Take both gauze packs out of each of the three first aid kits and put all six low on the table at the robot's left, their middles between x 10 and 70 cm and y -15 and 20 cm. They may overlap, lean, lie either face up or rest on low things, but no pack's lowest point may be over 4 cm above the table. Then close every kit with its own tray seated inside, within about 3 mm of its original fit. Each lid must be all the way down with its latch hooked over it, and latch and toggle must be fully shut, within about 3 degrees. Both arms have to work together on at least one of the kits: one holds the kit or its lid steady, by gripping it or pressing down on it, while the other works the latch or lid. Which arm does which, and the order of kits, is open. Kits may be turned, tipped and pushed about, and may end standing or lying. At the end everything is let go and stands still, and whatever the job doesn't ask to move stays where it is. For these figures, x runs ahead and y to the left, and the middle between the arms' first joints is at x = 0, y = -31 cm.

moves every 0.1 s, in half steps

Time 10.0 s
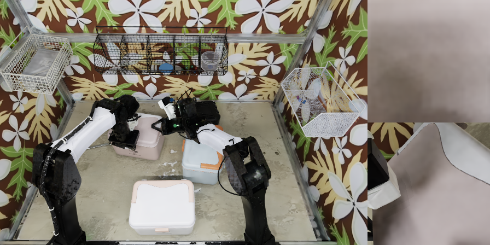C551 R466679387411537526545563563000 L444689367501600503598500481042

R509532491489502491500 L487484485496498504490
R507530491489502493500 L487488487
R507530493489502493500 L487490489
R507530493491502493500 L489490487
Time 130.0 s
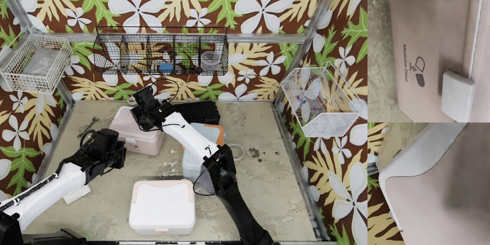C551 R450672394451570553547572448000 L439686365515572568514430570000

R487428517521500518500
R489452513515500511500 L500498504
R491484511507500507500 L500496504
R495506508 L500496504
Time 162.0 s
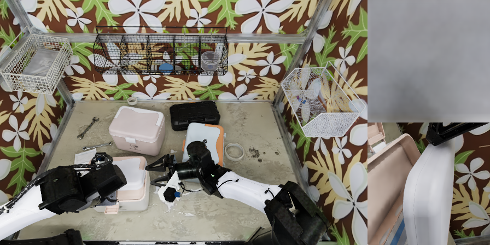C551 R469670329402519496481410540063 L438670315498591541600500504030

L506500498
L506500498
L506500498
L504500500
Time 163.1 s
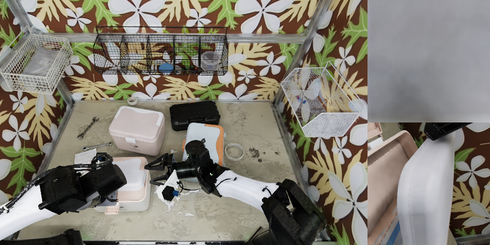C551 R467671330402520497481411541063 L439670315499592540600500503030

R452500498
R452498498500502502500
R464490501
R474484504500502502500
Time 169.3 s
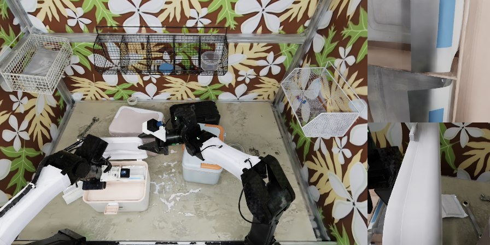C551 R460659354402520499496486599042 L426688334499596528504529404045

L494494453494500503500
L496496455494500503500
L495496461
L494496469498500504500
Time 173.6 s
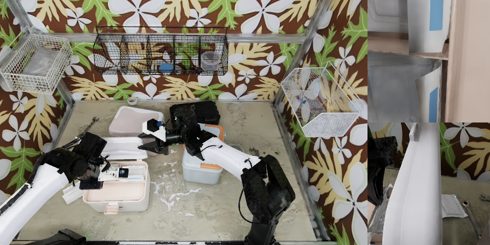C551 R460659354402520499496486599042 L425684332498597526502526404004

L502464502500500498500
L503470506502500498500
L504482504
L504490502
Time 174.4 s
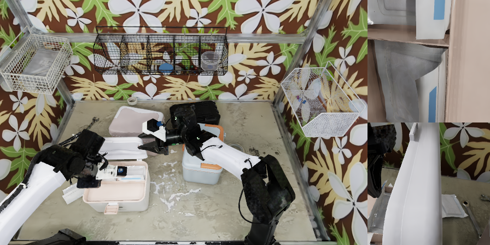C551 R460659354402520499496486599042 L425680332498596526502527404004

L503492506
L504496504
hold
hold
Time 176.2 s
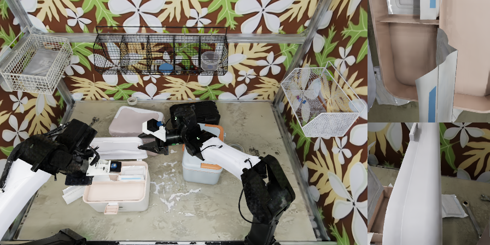C551 R460659354402520499496486599042 L426663327499596526502526404004

hold
hold
hold
hold
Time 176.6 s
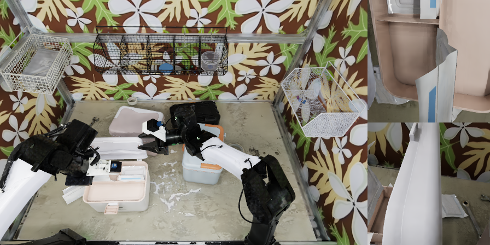C551 R460659354402520499496486599042 L426663327498596527503527404004

hold
hold
L489496507498496502500
L483494517496490504500
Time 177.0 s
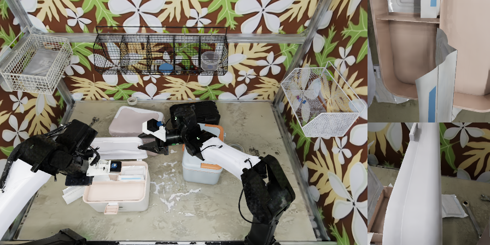C551 R460659354402520499496486599042 L426662327498596527504527404003

L453484534496474502500
L428478548496460500500
L410476543501438484500
L409478529506426470500
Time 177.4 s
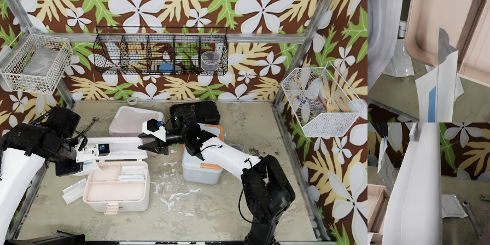C551 R460659354402520499496486599042 L413659334492596526531527409003

L426492520504412452500
L444498522503400440500
L451518534496396446500
L446536546486396453500
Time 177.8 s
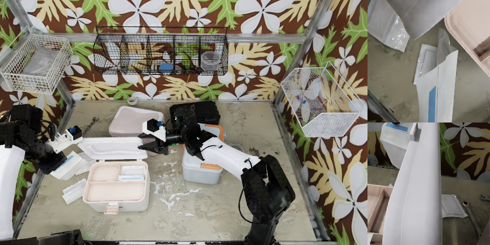C551 R460659354402520499496486599042 L399659336500597523578514439003

L434574545472410478500
L419600538462424501500
L420612518465436509500
L420618499471438514500
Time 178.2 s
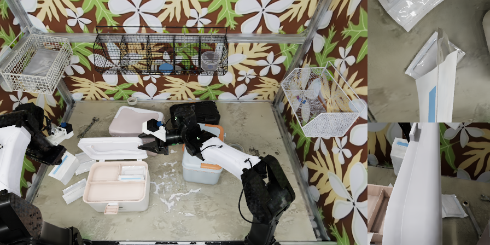C551 R460659354402520499496486599042 L388674341498600504596503472003

L434600493488438503500
L448582498504438496500
L467578505510454495500
L487584509510472495500
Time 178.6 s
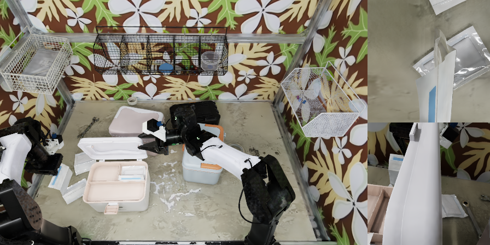C551 R460659354402520499496486599042 L380688338497600499600503499003

L509582513510486497500
L521580516508492497500
L529574516508496499500
L537572515508498499500
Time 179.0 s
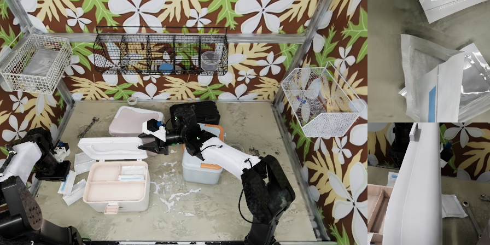C551 R460659354402520499496486599042 L383701338498600500600502503003

L537568509506498497500
L536564505504498496500
L528552498500498496500
L525548484492500495500
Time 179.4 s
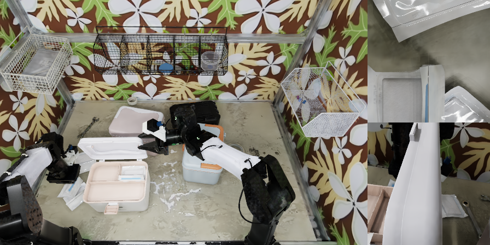C551 R460659354402520499496486599042 L388708339497600502600503503002

L515534483492500495540
L513528487492500495540
L509522491494500496522
L507518493496500496500
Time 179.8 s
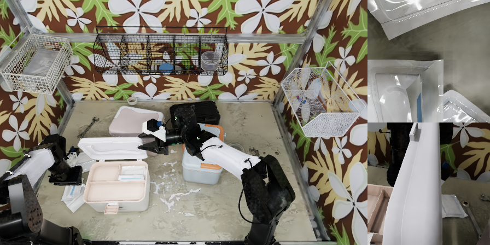C551 R460659354402520499496486599042 L389710338498600502600502503041

L505516492494500496500
L507516491494502496500
L505514492494502496500
L505508492
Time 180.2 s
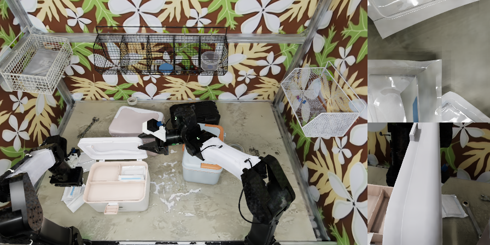C551 R460659354402520499496486599042 L389712338499600500600501503041

L502504496
hold
hold
hold
hold
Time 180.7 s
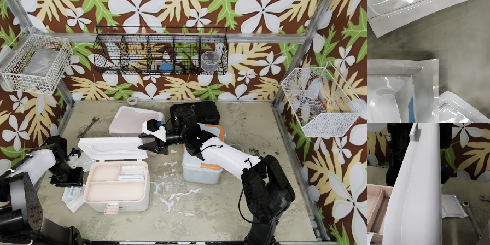C551 R460659354402520499496486599042 L390712337500600499600500503041

L503484490496500498500
L506468480492500497500
L509428483496496498506
L511390493504494498506
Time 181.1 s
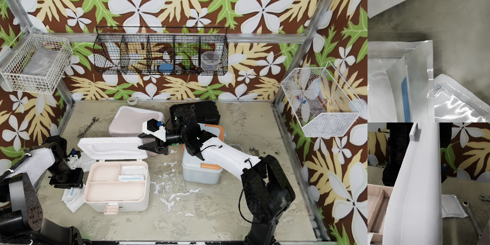C551 R460659354402520499496486599042 L391708335501600496600499503045

L519352512528490498500
L531334517544486498500
L553328508555498494500
L570328504559512495500
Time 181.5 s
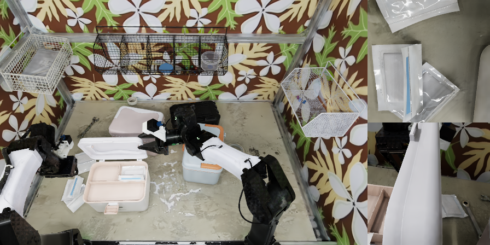C551 R460659354402520499496486599042 L395683339501598521600499503047

L591352487548542500500
L604376474536564507500
L616418459515590517500
L617448449502604528500
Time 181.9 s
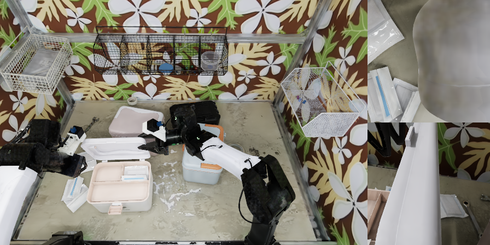C551 R460659354402520499496486599042 L414665335509593536594504467047

L614472451499616534500
L599480462503616536500
L591486485509612541500
L592488503515610541500
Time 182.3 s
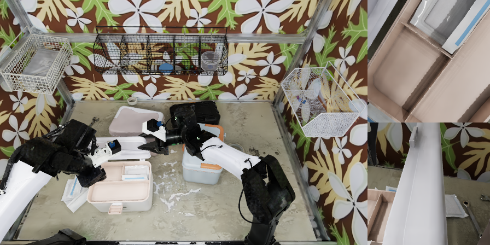C551 R460659354402520499496486599042 L435664329513596526553515417047

L587498517514594545500
L580506527516580549500
L562508525515554541500
L547508520512534531500
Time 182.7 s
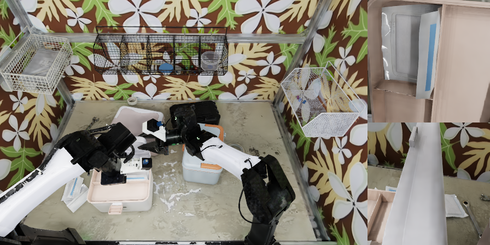C551 R460659354402520499496486599042 L450669329503598522508522403047

L519494516513516517500
L505484514511506507500
L497478514512500501500
L499478512510500499500
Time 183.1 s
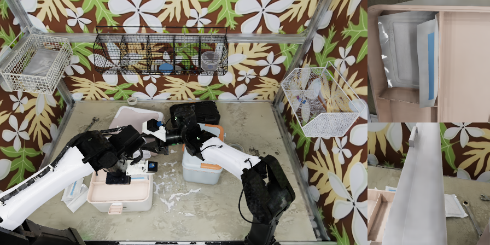C551 R460659354402520499496486599042 L451670330498597523503523403047

L501478512510500499500
L501478510510500499500
L501482508508500499500
L500492504
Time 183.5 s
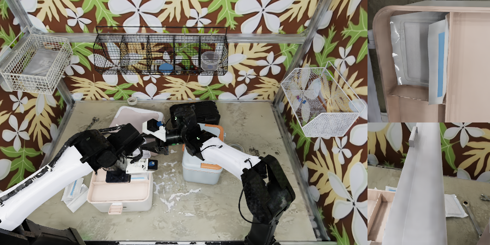C551 R460659354402520499496486599042 L451668331498596526503526404047

L498494500
L498496500
hold
hold
hold
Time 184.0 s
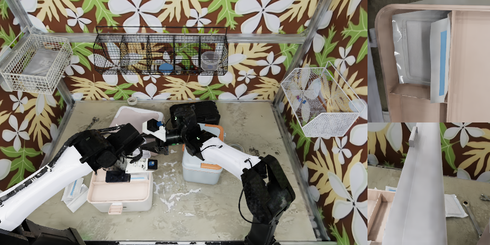C551 R460659354402520499496486599042 L451668331498596527503527404047

hold
hold
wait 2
L507510507502500498500
L515518513504500494500
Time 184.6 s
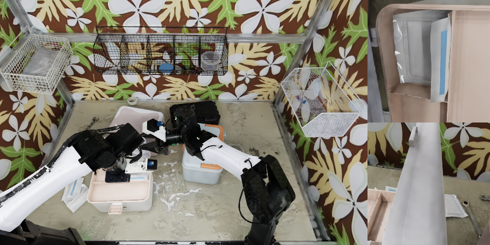C551 R460659354402520499496486599042 L451668331499596528503528404047

L520542520504500494500
L524568524
L522580524
L522578524500498498500
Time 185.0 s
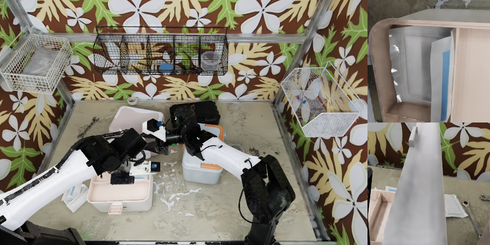C551 R460659354402520499496486599042 L453675333500596529503529404047

L518570520
L515566515
L509564509498498502500
L505564506
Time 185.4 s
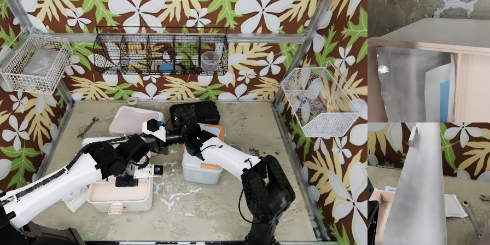C551 R460659354402520499496486599042 L455683334501596529503529404047

L502560504
L498556502496498504500
L496542498496498504500
L495530494496498506500
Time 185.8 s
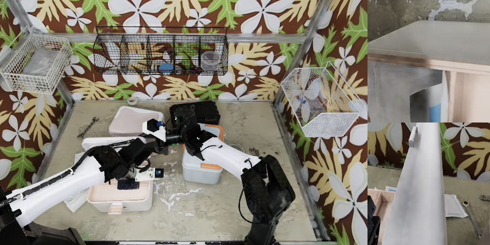C551 R460659354402520499496486599042 L455688334500596529502529404047

L493520485494498505500
L492514477494496505500
L492508471494496505500
L491502467496494506500
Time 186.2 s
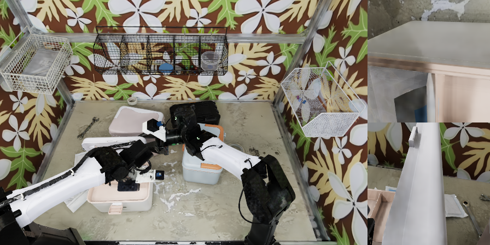C551 R460659354402520499496486599042 L455688332500596528501528404047

L491496467498494504500
L490492469498494502500
L492494475
L491498481498494502500
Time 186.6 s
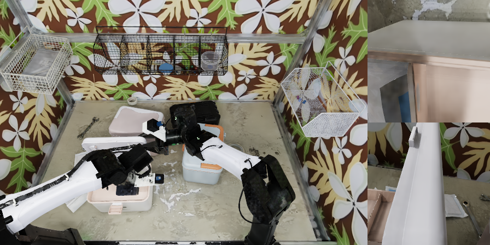C551 R460659354402520499496486599042 L455686328500596528501528404047

L495502490498496502500
L496502498
L497502510
L498500522500498500500
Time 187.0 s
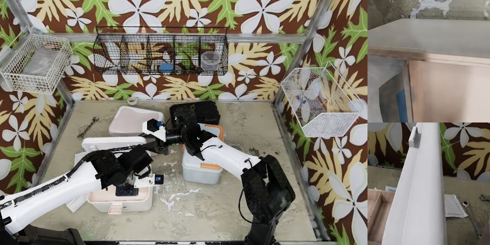C551 R460659354402520499496486599042 L455685328500596528501528404047

L498500528
L497504532
L500508524496498504495
L501510516496498502495
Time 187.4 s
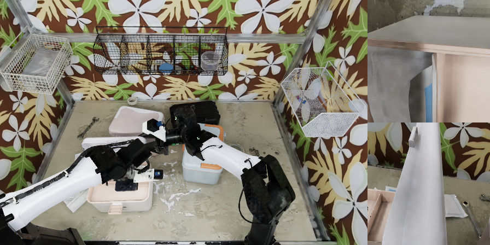C551 R460659354402520499496486599042 L454684332499596529502529404044

L501512508496498502492
L500512506496498502492
L500512506496498502492
L500512504
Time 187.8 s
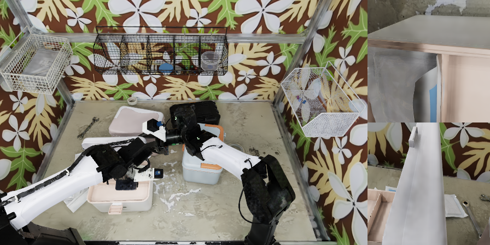C551 R460659354402520499496486599042 L454684332499596528502528404033

L500510504498498502492
L502506502498500500492
L502504500500500500492
L502502500500500498492
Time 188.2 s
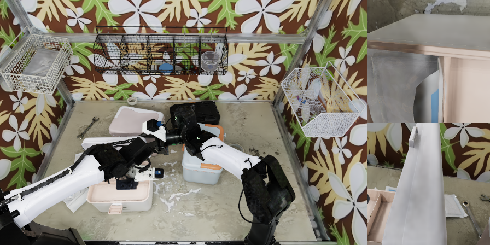C551 R460659354402520499496486599042 L454685333498596528502528404022

L502502500500500500492
L502502498500500500492
L500502498500500500493
L500502498500500500494
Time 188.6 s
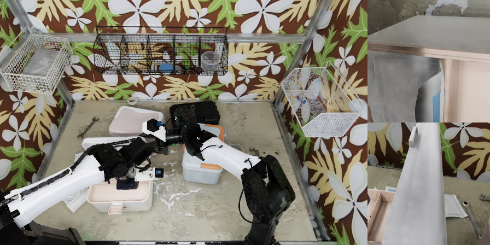C551 R460659354402520499496486599042 L454685333498596528502528404010

L500502498500500500495
L498502498498500500495
L498502498498500500495
hold
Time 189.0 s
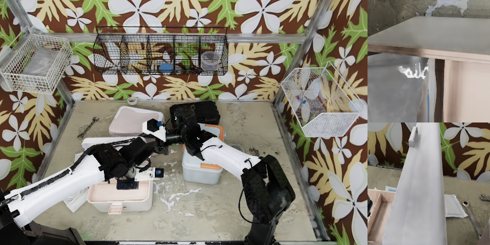C551 R460659354402520499496486599042 L455685333499596528502528404001

hold
hold
hold
L498502500500500502506
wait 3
L494494496
L491488491498500504500
L489472487496500506500
L487452485496498506500
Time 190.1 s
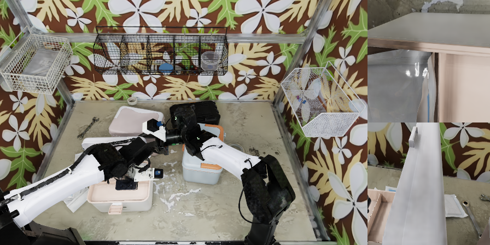C551 R460659354402520499496486599042 L454684332497597526502526403001

L490428479
L490416471498498504500
L493410465
L497406462500498502500
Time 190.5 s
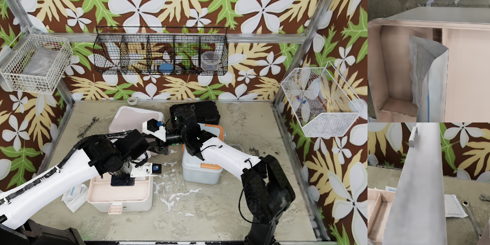C551 R460659354402520499496486599042 L454671330498596526502526404001

L500428472502498500500
L502452480502498500500
L499478488
L500486494
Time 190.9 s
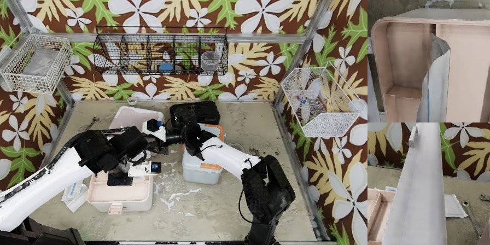C551 R460659354402520499496486599042 L455664327499596526502526404001

L500490498
L502490500
L502490500
L504488502
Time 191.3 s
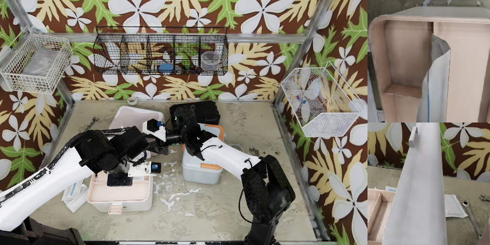C551 R460659354402520499496486599042 L455664326498597526502526403001

L502490502
L500494502
hold
hold
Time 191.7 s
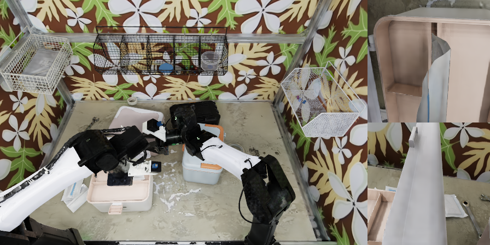C551 R460659354402520499496486599042 L455663327499596527503527404001

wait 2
L493494511506508498500
L486490525512518499500
L448478544520524504500
L411468557525528508500
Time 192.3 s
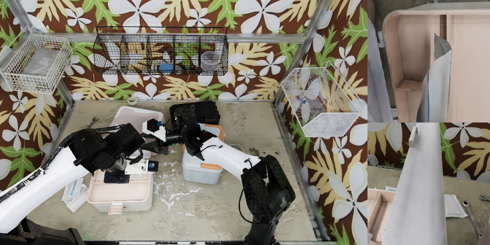C551 R460659354402520499496486599042 L451662330499595531498531405001

L366462549523520514500
L343464535516514519500
L336468515503490516500
L338474499493470509500
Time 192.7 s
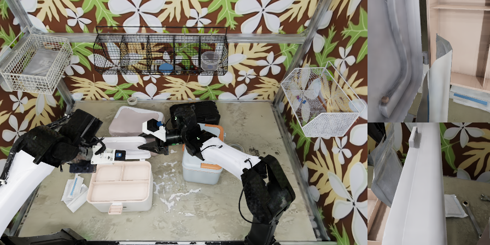C551 R460659354402520499496486599042 L424655337490592539503539408001

L357478504493442489500
L376474520502422470500
L405488556514416451500
L424506592523414440500
